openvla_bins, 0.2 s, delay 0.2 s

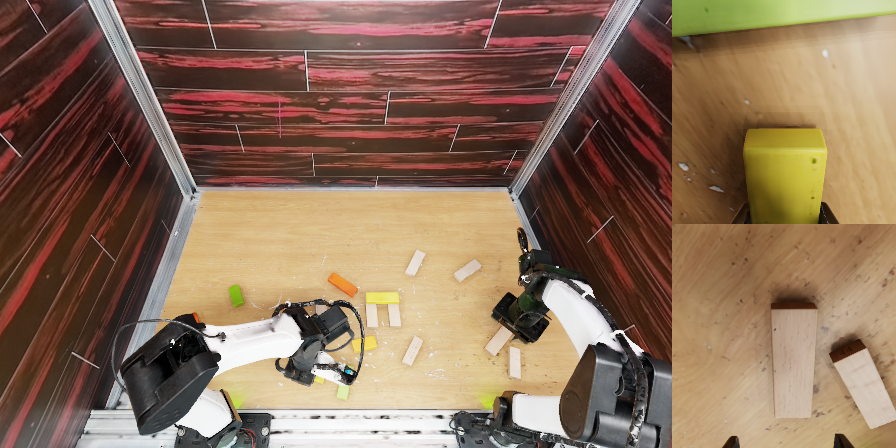R 411 257 822, 0 62 78, 68 58 -46, 44. L -70 351 822, -3 63 78, -34 73 -60, 28. Camera 881, 0 -62 -78

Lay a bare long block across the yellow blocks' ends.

128 128 128 128 128 128 123 128 127 126 128 128 128 51
